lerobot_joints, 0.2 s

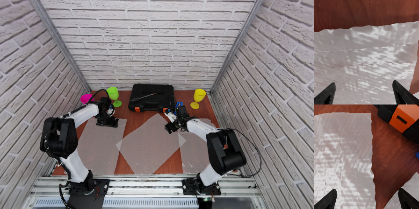R joints 16 96 54 -18 -12 -20, 366 -162 56, 41 34 -85, 64 -77 0, 92. L joints -5 108 76 -55 0 1, 356 273 50, 6 0 -100, -12 -99 -1, 89. Camera -52 -54 805, 63 -1 -78, 0 -100 1
{"right_j1.pos": 16.4, "right_j2.pos": 95.9, "right_j3.pos": 54.1, "right_j4.pos": -17.7, "right_j5.pos": -12.4, "right_j6.pos": -20.4, "right_grip.pos": 98, "left_j1.pos": -4.8, "left_j2.pos": 108.3, "left_j3.pos": 76.4, "left_j4.pos": -54.6, "left_j5.pos": -0.3, "left_j6.pos": 1.2, "left_grip.pos": 94}

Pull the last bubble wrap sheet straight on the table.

{"right_j1.pos": 18.6, "right_j2.pos": 100.3, "right_j3.pos": 54.0, "right_j4.pos": -17.5, "right_j5.pos": -12.1, "right_j6.pos": -20.2, "right_grip.pos": 98, "left_j1.pos": -4.8, "left_j2.pos": 113.1, "left_j3.pos": 77.7, "left_j4.pos": -54.5, "left_j5.pos": -0.3, "left_j6.pos": 1.2, "left_grip.pos": 95}
